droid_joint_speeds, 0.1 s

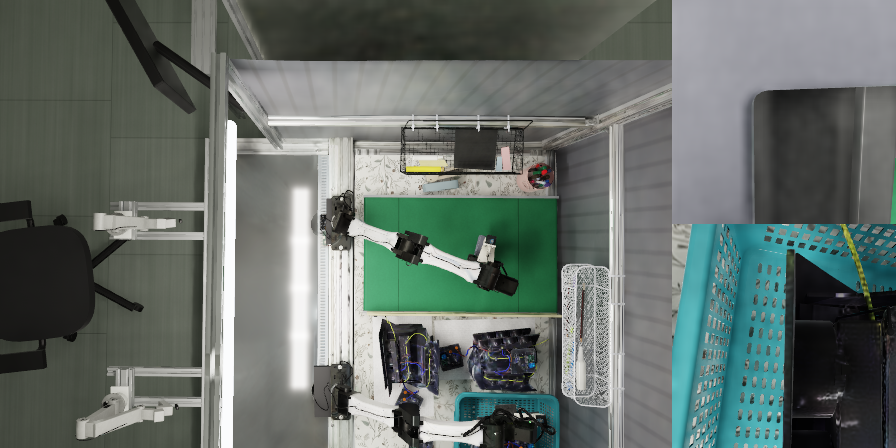R joints -2 136 142 -66 7 -12, 570 -336 194, 50 -13 -86, 11 -97 21, 3. L joints -21 144 144 -84 -16 -97, 487 167 113, 19 22 -96, 96 -24 13, 59. Camera 19 247 1993, -2 3 -100, 100 0 -2

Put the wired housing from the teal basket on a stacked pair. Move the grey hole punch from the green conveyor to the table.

[0.01, -0.01, -0.03, 0.01, 0.01, 0.01, 1.00, 0.01, -0.05, -0.05, 0.02, 0.01, 0.00, 0.80]
